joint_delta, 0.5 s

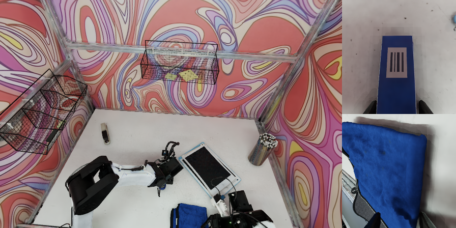R joints 15 49 12 -42 -40 15, 86 -170 27, -3 67 -74, 4 -74 -67, 44. L joints -52 110 63 -21 -24 -45, 305 33 18, 51 0 -86, -1 -100 -1, 43. Camera -86 -20 856, 70 4 -71, 8 -100 2

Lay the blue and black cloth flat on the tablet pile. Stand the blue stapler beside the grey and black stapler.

R512518474562529547470 L503465523445497501478
